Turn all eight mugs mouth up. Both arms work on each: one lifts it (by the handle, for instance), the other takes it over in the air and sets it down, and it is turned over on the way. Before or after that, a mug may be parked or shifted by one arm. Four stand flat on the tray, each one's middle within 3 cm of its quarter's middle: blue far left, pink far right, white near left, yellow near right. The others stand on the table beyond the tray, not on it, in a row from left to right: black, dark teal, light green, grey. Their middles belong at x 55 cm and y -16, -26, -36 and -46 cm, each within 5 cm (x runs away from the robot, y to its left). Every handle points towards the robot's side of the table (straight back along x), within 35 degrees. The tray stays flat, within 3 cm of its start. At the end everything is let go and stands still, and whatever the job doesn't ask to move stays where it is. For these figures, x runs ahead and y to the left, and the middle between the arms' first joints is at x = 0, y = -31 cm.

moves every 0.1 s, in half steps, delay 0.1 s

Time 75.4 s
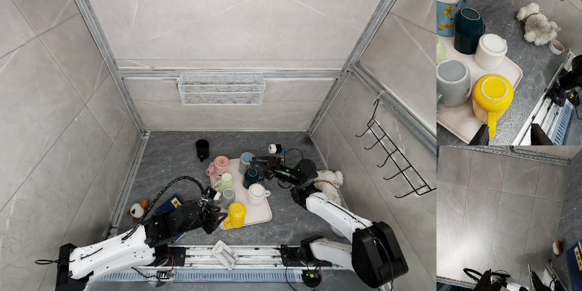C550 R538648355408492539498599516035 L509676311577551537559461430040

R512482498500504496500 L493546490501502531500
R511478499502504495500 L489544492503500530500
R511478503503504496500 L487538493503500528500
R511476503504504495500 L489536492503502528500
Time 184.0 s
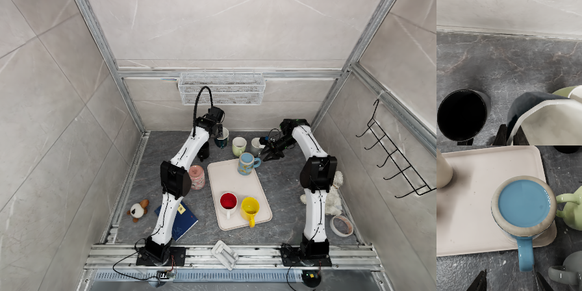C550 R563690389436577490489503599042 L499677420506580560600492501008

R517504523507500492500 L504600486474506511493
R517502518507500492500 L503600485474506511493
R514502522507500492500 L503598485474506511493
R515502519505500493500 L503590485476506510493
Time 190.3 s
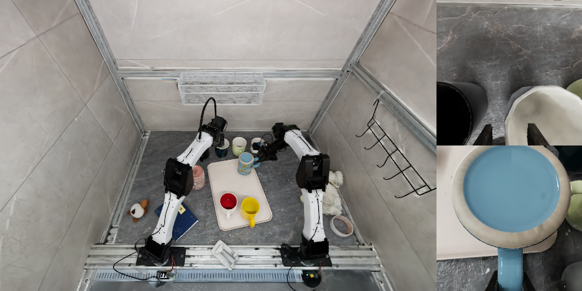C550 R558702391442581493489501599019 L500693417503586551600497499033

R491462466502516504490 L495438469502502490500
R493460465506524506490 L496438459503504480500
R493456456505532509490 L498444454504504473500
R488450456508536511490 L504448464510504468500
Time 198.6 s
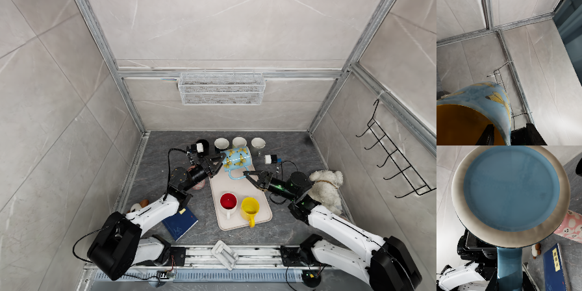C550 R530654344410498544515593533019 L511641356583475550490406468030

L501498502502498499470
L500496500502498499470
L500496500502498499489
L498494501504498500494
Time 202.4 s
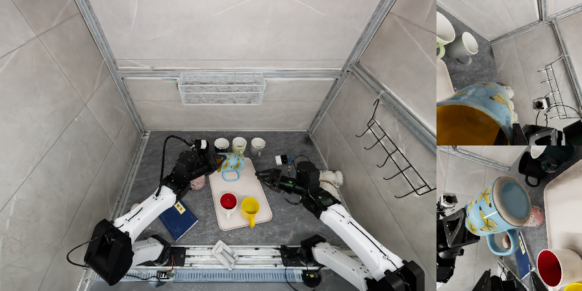C550 R545664347421538549546589505035 L511654364579524556541411480007

R521588489467502443500 L504562516482502560494
R522584482469500442500 L504560512482502560494
R524582476471498441500 L505556509484504559494
R526578468473496440500 L500554509484502559494
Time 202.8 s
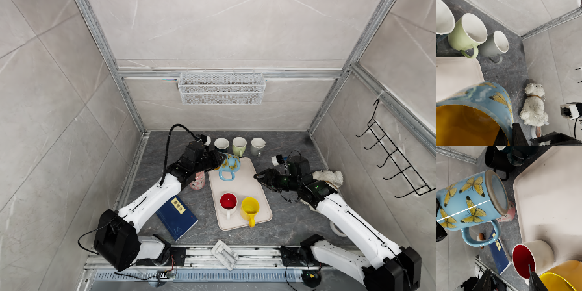C550 R545672346433560543565576496035 L512661368568549555564424488007

R529576464474496439500 L498554510484502559494
R529572457477494440500 L496554509482502560494
R532568454477494440500 L496552509481502558494
R533566451479492439500 L492554506479500559494
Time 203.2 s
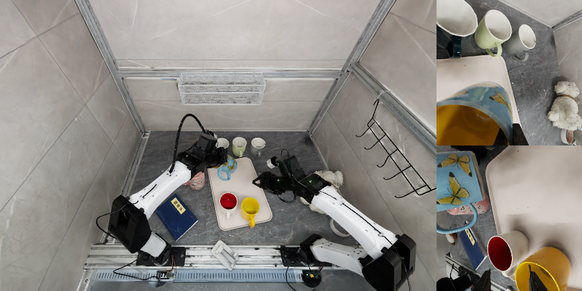C550 R546678342448577536581558494035 L513666373552568552582444492007

R535562450481492438500 L491554505480500560494
R536560445482490437500 L488556502478500561494
R540556443482490437500 L485558501477500564494
R541552442484490436500 L485574506476498565494
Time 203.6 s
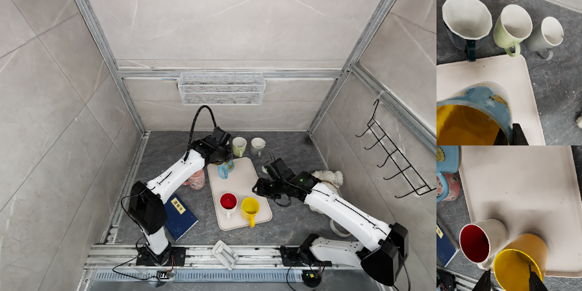C550 R546683336466589529593536497035 L516670378533581548593465496007

R542548443485490438500 L485588506477498562494
R544540454486494448500 L480582497478498552494
R539532466488498456500 L476580490480498543494
R534526475492500464500 L476564488482500534494
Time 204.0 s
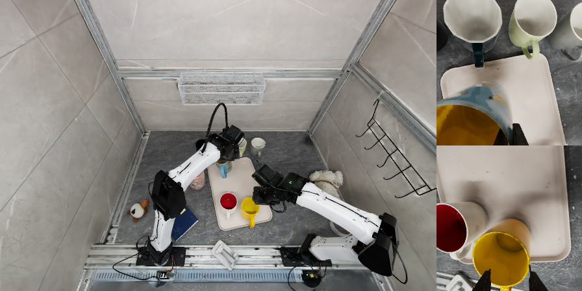C550 R547687330483595524598517503035 L519680382515589543599484499007

R525524480492498468500 L480552492488500529494
R526524481491498471500 L484546495488500524494
R526522484492500472500 L484544491488502524494
R526520484490500473500 L484542488487502523494
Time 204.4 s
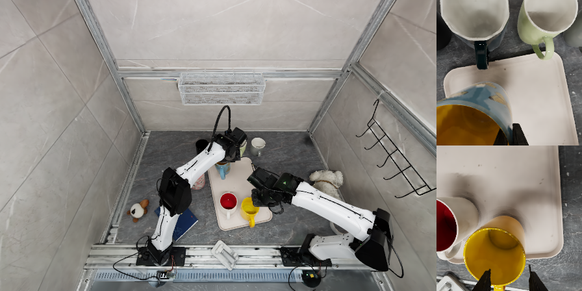C550 R546688329489596524599510505035 L519685385509590543599490500007

R525518482491500475500 L481538485489502522494
R526518484491500475500 L480538484487502523494
R525518482492500477500 L481538485489502522494
R526518484492500477500 L483538484489502522494
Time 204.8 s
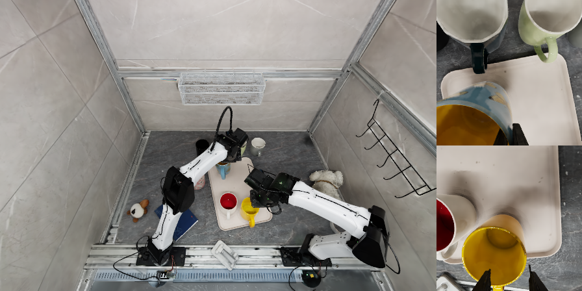C550 R546689328492597523600506506035 L520687386507590542600492500007

R526518484492500477500 L481536481488502520494
R526516486493500479500 L481528481488502520494
R529516487492500481500 L479522482489502517494
R529514487492502481500 L478520480489502517494
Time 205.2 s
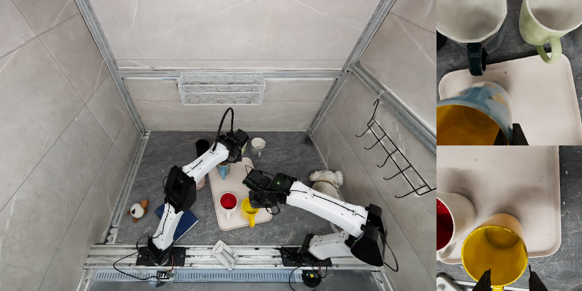C550 R545689328494597523600505507035 L521689386506591542600493500007

R529514487492502481500 L476522476489502517494
R526514489493502483500 L476522476489502517494
R518510491494500489500 L477522478489502517494
R511504494497500495500 L481520481490502515494
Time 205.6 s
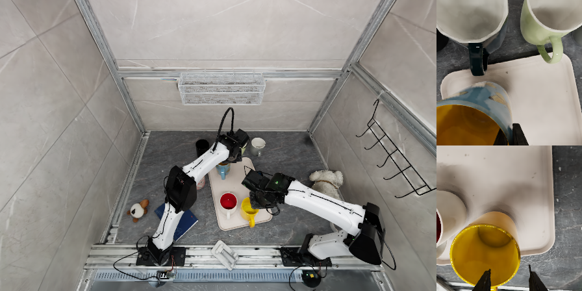C550 R548691327500598521600499506035 L519690386504591541600496500007

R505502497 L484514483492500511494
L490506490494500506494
L494500494
hold
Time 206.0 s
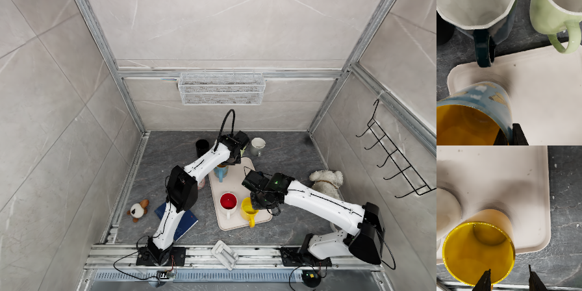C550 R549691327501598520600498506035 L518692384499593537600501499007

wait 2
R501522502 L501514502
R500538504 L503524501
R503550505 L503532501
R498542508 L502536499
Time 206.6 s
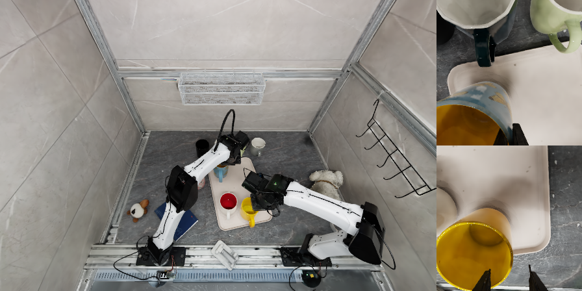C550 R550695326503598519600496506035 L518693384499593537600501499007

R492534511 L502528499
R493530513 L503518501
R495528512 L503514501
R498528508 L502516499
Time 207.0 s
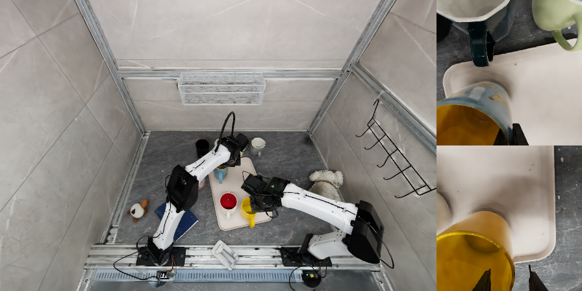C550 R549699327502598520600496506035 L518696384500593537600501499007

R498526508 L501516497
R498526508 L501516497
R498524508 L501514497
R498518505 L500514496
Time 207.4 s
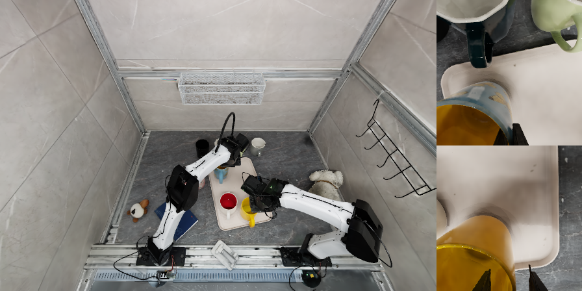C550 R549702328502598520600497506035 L518696384500593538600501499007

R499512503 L500514496
R499508503 L500514496
R500508500 L500510496
R500508500
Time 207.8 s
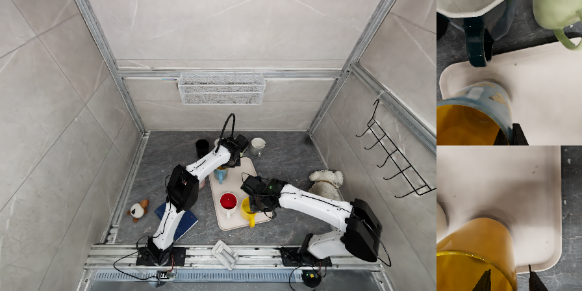C550 R549703328502598521600497506035 L518698384499593537600501499007

R500508500
R502508499
R500506500
hold
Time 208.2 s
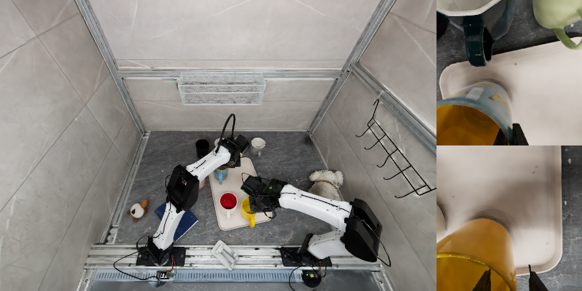C550 R549704328502598521600497506035 L518698384499593537600501499007

hold
hold
hold
R499498498497502499465 L500500500498500496528
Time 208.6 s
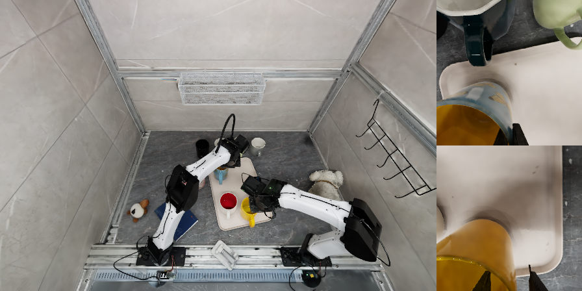C550 R549704328502598520600497507035 L518698384499593537600501499007

R499500498499502498465 L500500500498500496528
R500498500500502500486 L499500498499500498521
R498498501500500500495 L498500492
R500498500500500500494 L496498493
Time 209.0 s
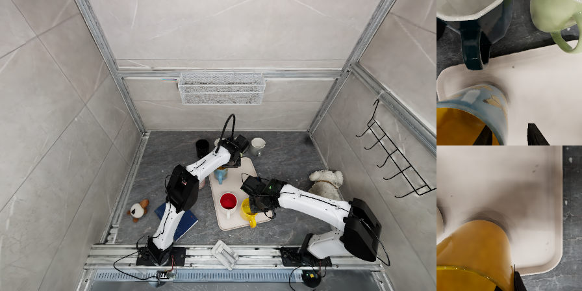C550 R549704328502598520600497507007 L519698384500592539600500499034

R500498500500500500494 L496498493
R505488497 L495480491
R512480496 L498462488
R522462495 L492426484499506498500
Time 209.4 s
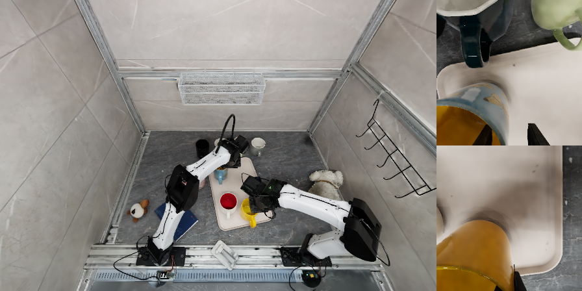C550 R549704328502598520600497507007 L518698383499593537600501499034

R536444490 L489394483503512496500
R546422501504504503494 L466400479506526494508
R547406516506504506494 L448418478506538494508
R533426548508504507494 L426452480505546497505
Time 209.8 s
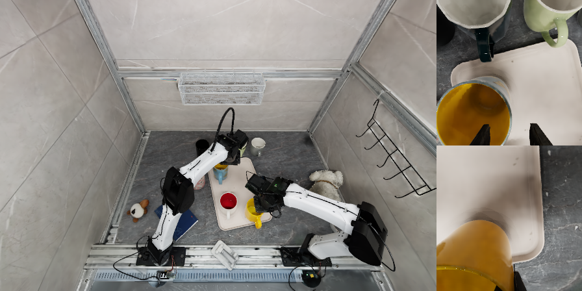C550 R557697327505598517600494503007 L515684379506592538599498490041

R520454571507504505494 L423476491507550496500
R507478555 L453494500507542496500
R496510552 L460494501509546495500
R490532553506498506494 L458490502511552492500
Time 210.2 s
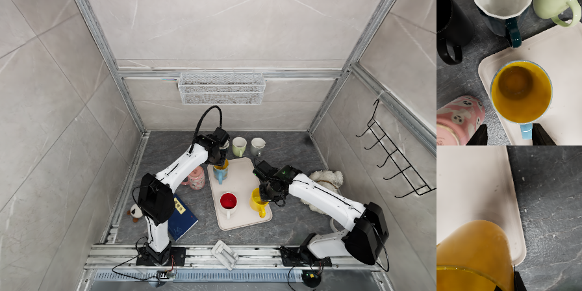C550 R561695336507598517600493498007 L501681377513592538596497473042

R486524546508498507494 L469490501510542493500
R488512533509498509494 L456484503511544492500
R487496518509496509494 L454486504513550491500
R489488513508496507494 L469496496510542493500
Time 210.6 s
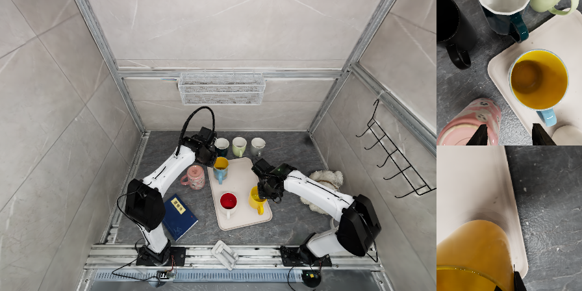C550 R560699340506598517600494498007 L492680375523590536589495455042

R491488509508498507494 L458496497512544493500
R493488508507498505494 L455496497513550491500
R493490508507498505494 L470498495510544493500
R494490506505498504494 L457500496511546492500
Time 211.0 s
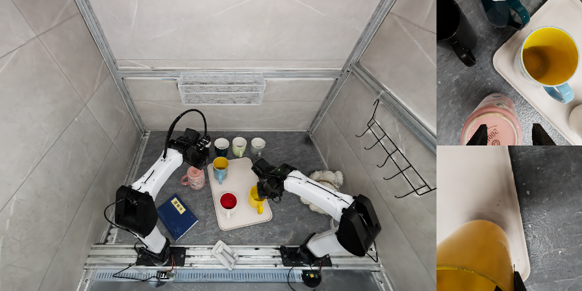C550 R560699341505598518600495499007 L481681374530589534581495442042

R496490502505500504494 L454504490511552492500
R498492501 L468506487510544493500
R500496500 L456506489510546493500
L455512483509552491500
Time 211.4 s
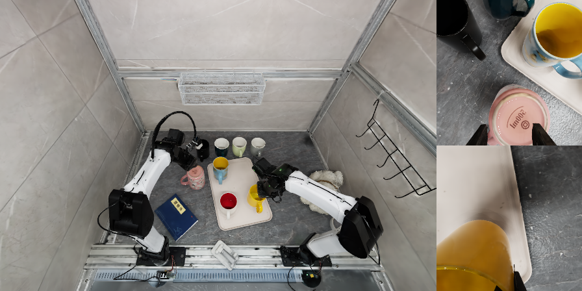C550 R559697341503598520600497499007 L472682374537587532570496429042

L470510482506546490500
L457520480504546491500
L456528478504552491500
L472528481502544490500
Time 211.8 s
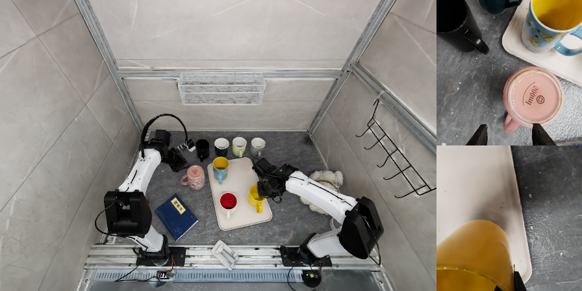C550 R559697341503598520600497499007 L463682372545585528555499416042

L459536483502544490500
L458534481502548487500
L474526485502542487500
L468526487502540487500
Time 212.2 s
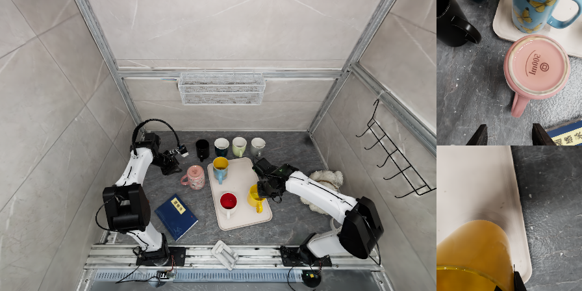C550 R559698341503598520600497499007 L453688370550584520540498408042

L476522490505542488500
L477520492504540486500
L489528492502534487500
L507528492502530487500
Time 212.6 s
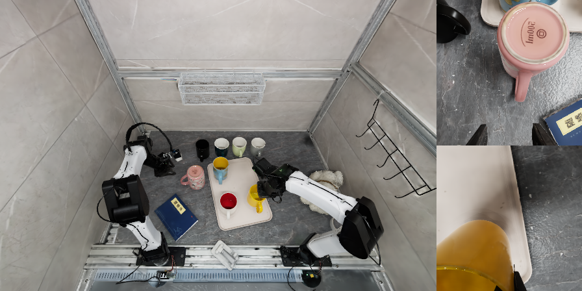C550 R559698341503598520600497499007 L447692369553584514525501403042

L520526494501526486500
L522524495500522487500
L521528493495518487500
L521528493495516487500
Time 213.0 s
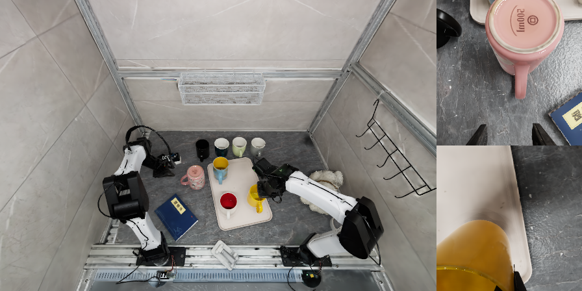C550 R559698341503598520600497499007 L448694369555583511514504401042

L523528492493514488500
L524530494493514488500
L521526493493512488500
L520522494493508488500
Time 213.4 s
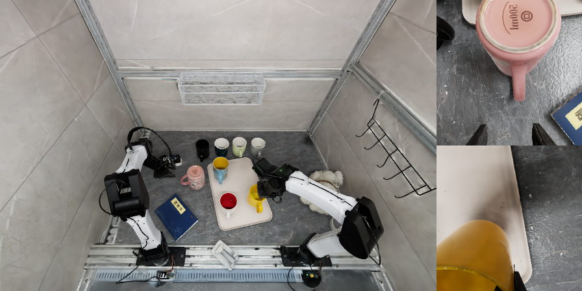C550 R559698341503598520600497499007 L449696369556583508509504400042

L517516493493504488500
L518514495493504488500
L518512495493504488500
L516512496493502488500
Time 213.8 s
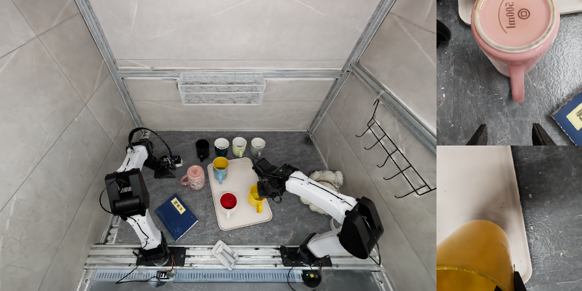C550 R559698341503598520600497499007 L449697368557582508508504400042

L513510495493502490500
L511506494494502492500
L506502494495502496500
L504500495
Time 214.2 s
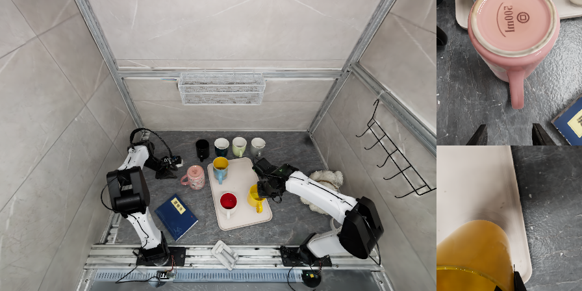C550 R559698341503598520600497499007 L451699368560580505507501400042

hold
hold
hold
hold
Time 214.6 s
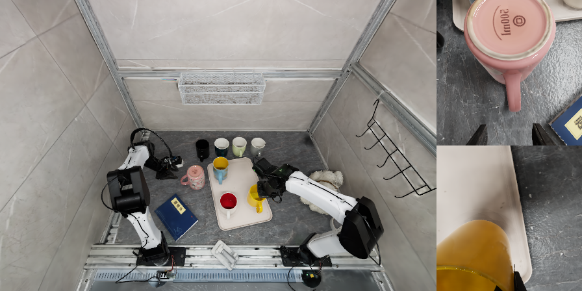C550 R559698341503598520600497499007 L451699368561579504506500400042

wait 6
R500516500496500497494 L508516498500492500500
R501528502 L516530496500488500500
R501536502494500497494 L521540493500486500500
R504532503 L521528500504486500500
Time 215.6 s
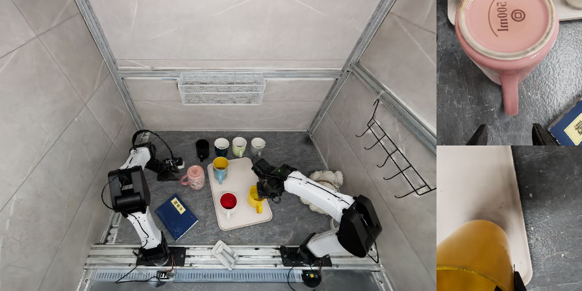C550 R559701341504598518600496499007 L453704365561579502509496401042

R500518504 L516512512510488502500
R500508504500498500494 L513502516513492502500
R498504505 L512500514512494501500
R499504503 L512502510509496500500
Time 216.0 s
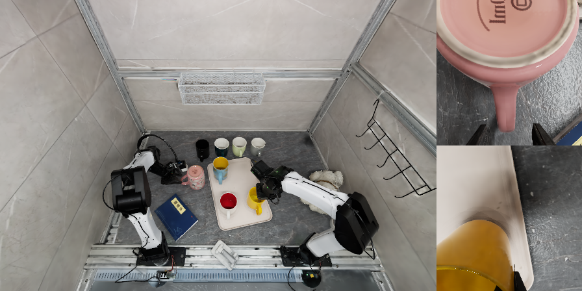C550 R559704341505598517600495499007 L456708366560580504512496401042

R501504502 L510504506509496500500
R501504502 L512504505509496500500
R501506502 L512504505509498500500
R501506502 L508496507509498500500
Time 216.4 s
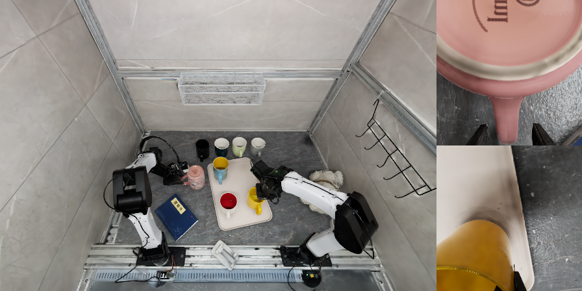C550 R559704341505598517600495499007 L457710366560580505513497401042

R501506502 L504492507509498500500
R501506502 L502490504506496499500
R501506502 L501490502506498499500
R501506502 L501490502506498499500
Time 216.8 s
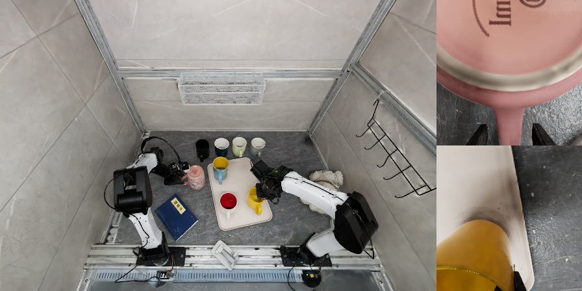C550 R559704341505598517600495499007 L458710367560580506513498401042

R501506502 L501490502506498499500
R501506502 L501490502
R501506502 L501490502
R501504502 L501494502
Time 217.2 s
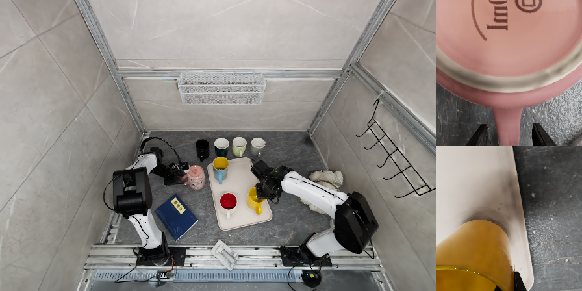C550 R559704341504598517600496500007 L458709367560580508513500401042

R501504502
R501504502
R500504500
R503504501
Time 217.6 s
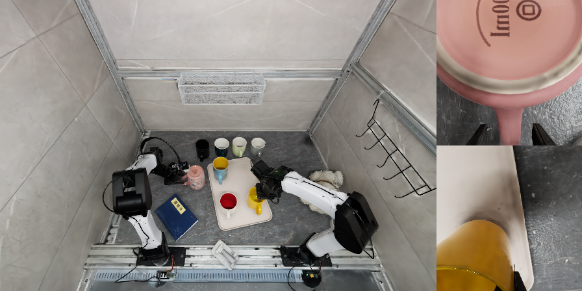C550 R559704342504598517600496500007 L458709367560579509514501401042

R500504500499502498528 L500502500498500501460
R500504500499502498528 L500502500498500501460
R504502498498502496521 L500502500498500501480
R507492492 L497502499500500500486
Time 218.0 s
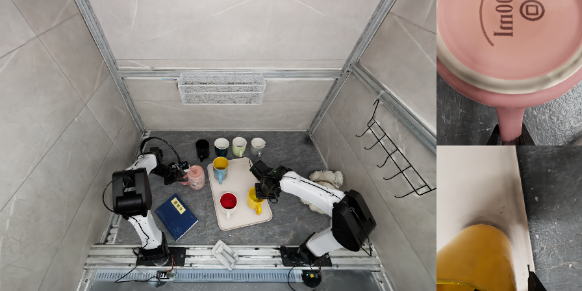C550 R558706343504598517600496500033 L458709367560579509515500401016

R507488492 L498502501500502500486
R507490492 L500502500500502500486
R505470493 L499486498499498503490
R503452494 L497472499499494503490
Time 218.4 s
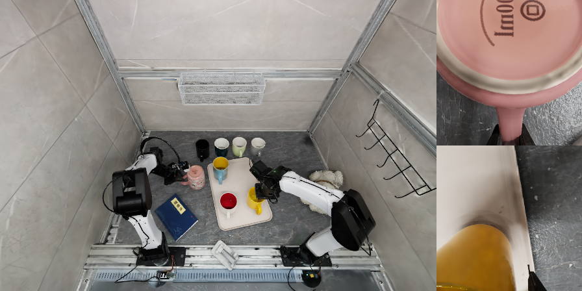C550 R559706342505599516600495499033 L458709367560579509515500401016

R501416497503500505500 L495440498498486505490
R498390496505500509500 L495412498498478505490
R498392496507500521500 L495372503502466504490
R498408496509498534500 L500344509506456499490
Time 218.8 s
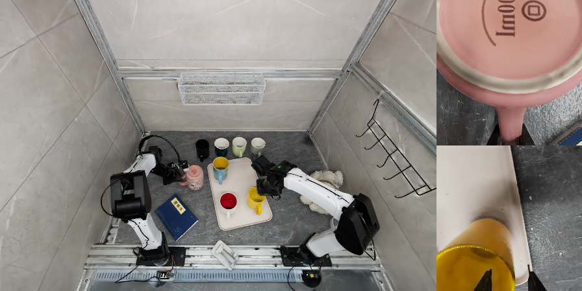C550 R558691343501598521600500498033 L456703365555583511523498403015

R499438494506498537500 L503344510507456492490
R490456498505494538500 L506358506507458487490
R480468501505492538500 L505378504503460485490
R477472508507490539500 L506386503503462480490
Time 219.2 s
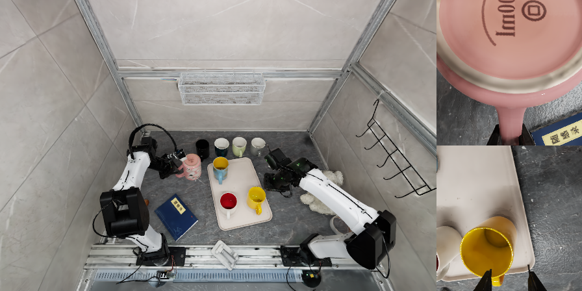C550 R560683343485596524599516495033 L456683365552582523542500409015

R475470509511490542500 L508378507506464477490
R474468511513490541500 L508378511510466476490
R474462514515490546500 L530384509514464470490
R471456518518490551500 L549392503516462462490
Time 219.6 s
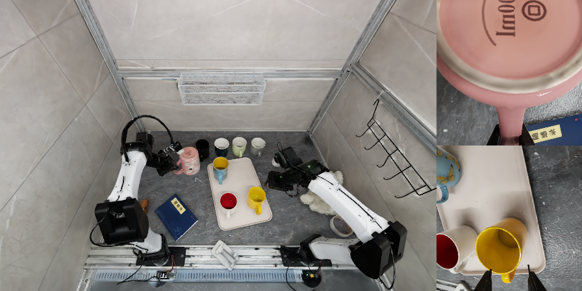C550 R560679344470591528594533496033 L456672364551580530557494418015

R471450518520490555500 L576414498516464458490
R466444518522490558500 L597434498516468453490
R466454513520488546500 L578450511518478461490
R466454513520488546500 L575450521519476458490
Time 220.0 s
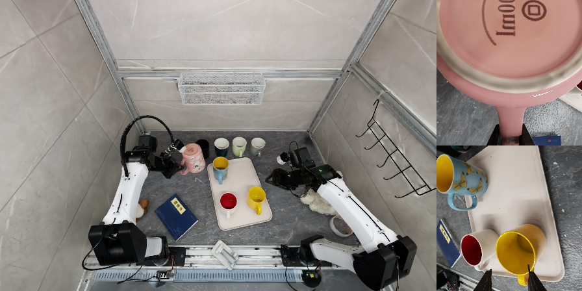C550 R560674346451580535585553496033 L467668357556574536568484428015

R469448514522488550500 L578444527522474456490
R475454513520490542500 L561440529526478464490
R475448513522492545500 L570430524527480461490
R471442513524490549500 L574424529528476455490
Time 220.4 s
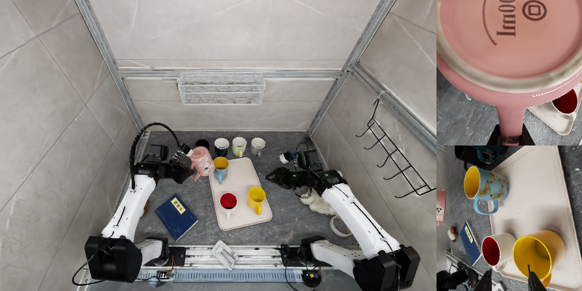C550 R558671347438568539574567501033 L477670355562568540572471437015

R476450510520492542500 L558428533528480463490
R477442512522492545500 L566424526528480458490
R477436512524490549500 L570418529527478454490
R479434511525492555500 L576416523526474447490
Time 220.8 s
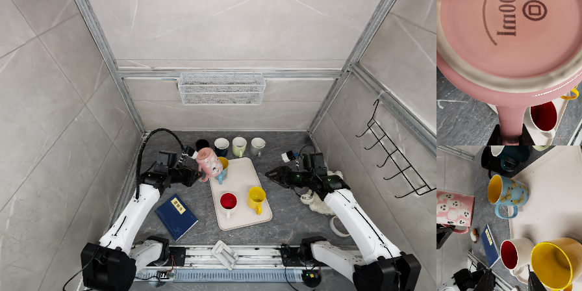C550 R557667349427553543560580503033 L486672352567560543573458446015

R480428509528490557500 L584408514525478441490
R479424507530490557500 L578398520525476437490
R480420506531490554500 L572390521526474434490
R482420505530490548500 L569382520525476432490
